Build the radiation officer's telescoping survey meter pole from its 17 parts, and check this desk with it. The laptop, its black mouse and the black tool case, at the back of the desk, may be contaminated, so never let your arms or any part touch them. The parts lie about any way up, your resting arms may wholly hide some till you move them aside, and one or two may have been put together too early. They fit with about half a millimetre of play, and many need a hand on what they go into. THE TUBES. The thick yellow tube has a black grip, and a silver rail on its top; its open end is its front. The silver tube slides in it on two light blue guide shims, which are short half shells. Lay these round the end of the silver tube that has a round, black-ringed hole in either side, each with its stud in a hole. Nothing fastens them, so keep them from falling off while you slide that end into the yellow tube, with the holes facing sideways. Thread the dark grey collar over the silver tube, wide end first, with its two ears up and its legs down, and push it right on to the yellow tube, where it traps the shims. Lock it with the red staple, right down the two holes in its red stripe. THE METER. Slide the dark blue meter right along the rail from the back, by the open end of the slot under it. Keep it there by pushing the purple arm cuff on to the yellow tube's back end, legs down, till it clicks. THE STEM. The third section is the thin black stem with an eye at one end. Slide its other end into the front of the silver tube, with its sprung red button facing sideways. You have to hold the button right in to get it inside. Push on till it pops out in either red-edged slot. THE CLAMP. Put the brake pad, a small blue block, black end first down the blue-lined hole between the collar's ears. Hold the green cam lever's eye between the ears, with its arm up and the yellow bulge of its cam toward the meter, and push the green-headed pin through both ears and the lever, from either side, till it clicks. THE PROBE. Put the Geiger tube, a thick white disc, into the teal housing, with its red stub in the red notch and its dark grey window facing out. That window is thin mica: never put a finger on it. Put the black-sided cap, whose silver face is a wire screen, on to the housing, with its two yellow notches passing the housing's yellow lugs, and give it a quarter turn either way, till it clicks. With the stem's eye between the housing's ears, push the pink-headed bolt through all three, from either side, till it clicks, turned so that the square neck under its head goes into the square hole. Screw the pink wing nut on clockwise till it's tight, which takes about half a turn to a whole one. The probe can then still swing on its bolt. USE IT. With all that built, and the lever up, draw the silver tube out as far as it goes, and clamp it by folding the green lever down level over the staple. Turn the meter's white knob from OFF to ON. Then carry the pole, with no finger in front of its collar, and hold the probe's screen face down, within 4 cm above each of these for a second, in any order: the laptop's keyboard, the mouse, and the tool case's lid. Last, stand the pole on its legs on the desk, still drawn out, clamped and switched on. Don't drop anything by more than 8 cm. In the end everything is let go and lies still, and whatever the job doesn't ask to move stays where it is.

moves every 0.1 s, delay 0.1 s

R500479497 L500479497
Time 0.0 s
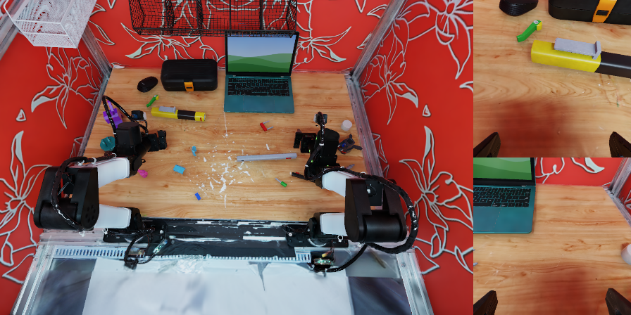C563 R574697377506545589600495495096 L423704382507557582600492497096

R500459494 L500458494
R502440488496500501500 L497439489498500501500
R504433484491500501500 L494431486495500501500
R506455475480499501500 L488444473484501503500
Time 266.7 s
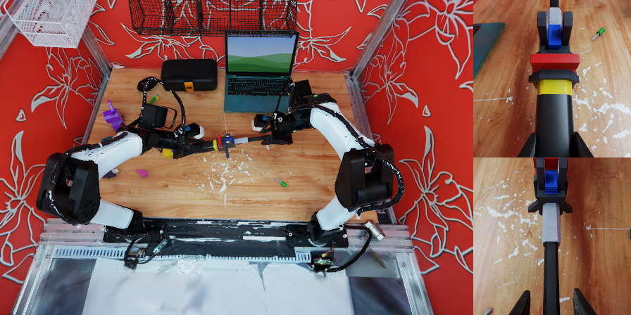C563 R524683363436577503490488599036 L477690357584553512506513401033

hold
hold
R499499501500500501469
R499499501500500501469
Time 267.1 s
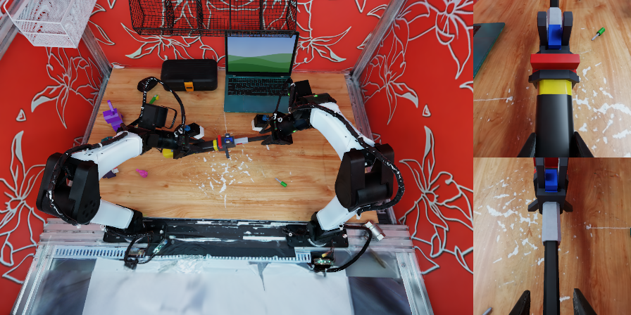C563 R524684363437577503490488599028 L477690357584553512506513401033

R499499501500500501486
R499499500500500501494
R499499500500500501494
R499499500500500501494
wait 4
R498498499500501498490 L501499500
R496497498501502497490 L502497499501501499490
R494498498501501499490 L503497499
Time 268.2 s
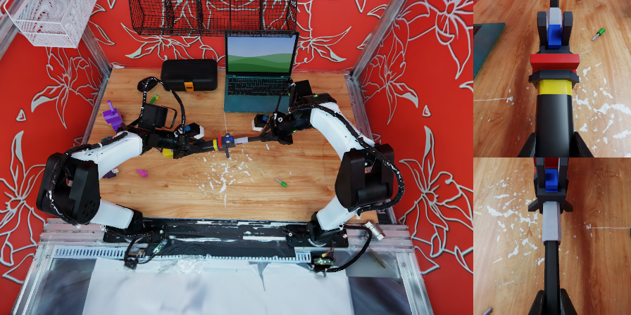C563 R525683363436577503491489599012 L477690358584553512506513401033

R494499499501500501490 L503497499
R491501500500498501490 L503496499
R489501500499495501490 L503496499501501498490
R487500500500495499490 L503496499
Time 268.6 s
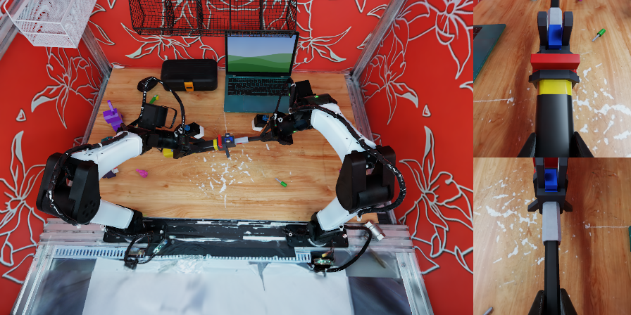C563 R525683363437577504492488599012 L477689358584553513506514401033

R485500500500496498490 L503496499
R484500499500498497490 L504496498
R484501498500500498490 L504496498
R486502497499501500490 L503496499
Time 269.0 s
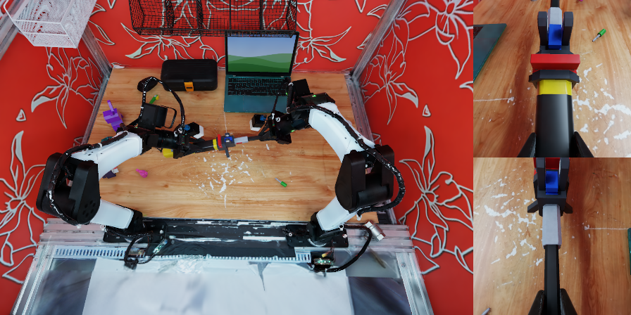C563 R523683363438578504490487599012 L477689358584553513507513401033

R488502497499502503490 L503496499
R489503497499500503490 L502497499
R487503498498497504490 L502496499
R485501499498496502490 L502495500
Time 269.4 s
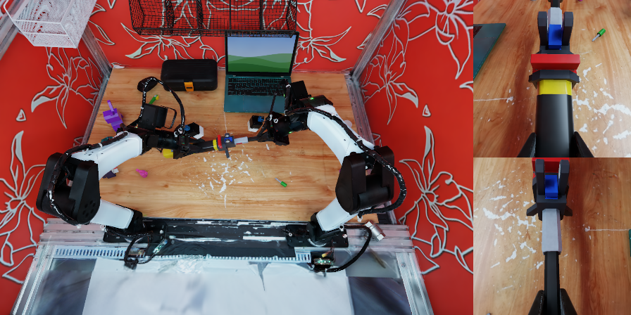C563 R522683363438578505491487599012 L477690358584553513507513401033

R484501500498495501490 L502495500
R482501499498496500490 L502495500
R480501499499497498490 L502495500
R480502498500499500490 L502496500
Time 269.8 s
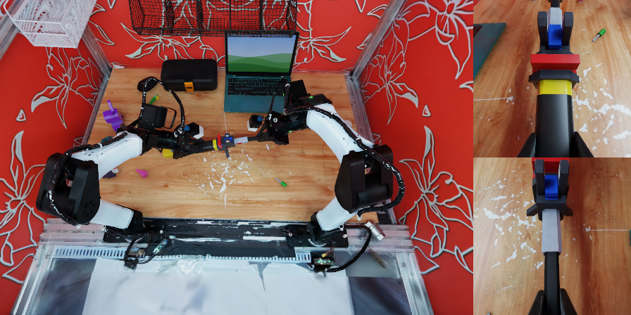C563 R521683363438579504491487599012 L477689358584553513507513401033

R482503498499501501490 L502497500
R487504498 L502498500
R488504498 L502498500
R488503499 L502497501
